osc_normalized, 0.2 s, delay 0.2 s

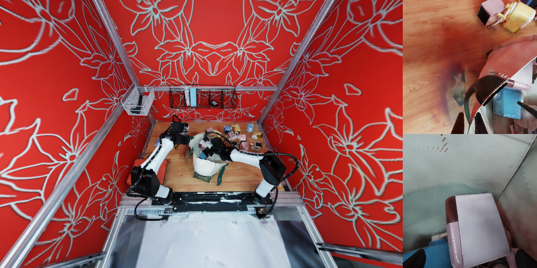R 348 27 122, 63 48 -61, 70 -69 18, 90. L 355 176 201, 51 -31 -80, -32 -93 16, 10. Camera -149 80 879, 64 -1 -77, -1 -100 1

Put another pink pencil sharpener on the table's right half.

[-0.003, 0.001, 0.001, 0.000, 0.000, 0.000, -0.99, 0.002, 0.002, 0.000, 0.000, 0.000, 0.000, 1.00]
